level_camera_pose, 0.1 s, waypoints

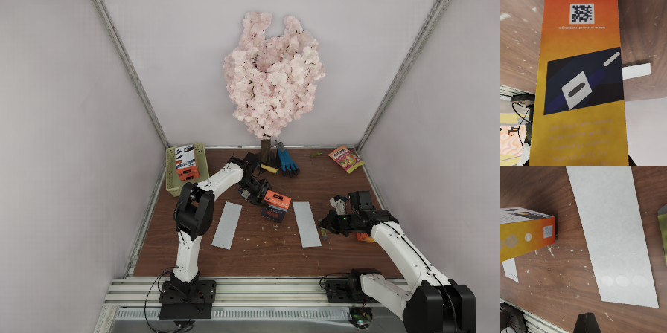R 266 772 335, -55 79 28, 77 61 -19, 2. L 69 759 432, 67 69 -27, 41 -4 91, 50. Camera 887, -2 77 64, 100 2 0
R567693334445579528577561481002 L517690358567569473541496591050

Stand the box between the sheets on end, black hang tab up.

R567693334445579528577561480002 L518693357569566468541501591047
